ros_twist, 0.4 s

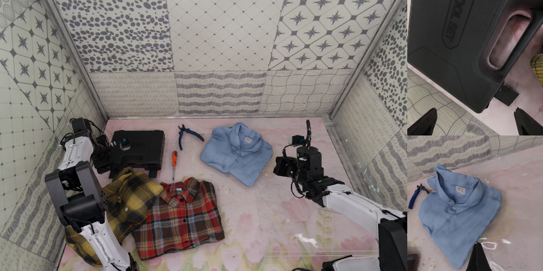R 385 -200 143, 79 24 -56, 4 -94 -34, 0. L 438 463 102, 42 -3 -91, -84 -39 -37, 93. Camera -112 77 893, 64 0 -77, -1 -100 -1

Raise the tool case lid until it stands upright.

right_twist: {linear: {x: 0.022, y: 0.148, z: 0.019}, angular: {x: 0.34, y: 0.04, z: 0.00}}
right_gripper: {position: 0.000}
left_twist: {linear: {x: -0.007, y: -0.002, z: -0.008}, angular: {x: -0.19, y: -0.02, z: 0.38}}
left_gripper: {position: 0.094}
